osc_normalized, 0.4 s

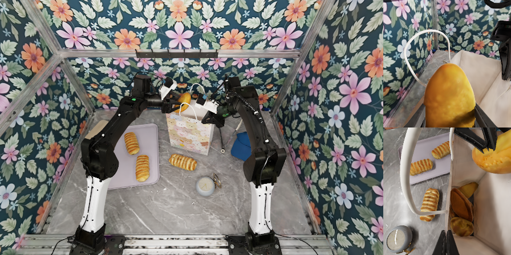R 434 -115 267, 12 69 -72, 98 -20 -2, 2. L 533 -9 289, 21 -94 -26, -97 -23 3, 51. Camera -105 -61 893, 63 0 -78, 0 -100 0

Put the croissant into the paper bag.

[0.000, 0.000, 0.000, 0.000, 0.000, 0.000, 1.00, 0.001, 0.005, 0.002, -0.002, -0.006, 0.001, 0.81]
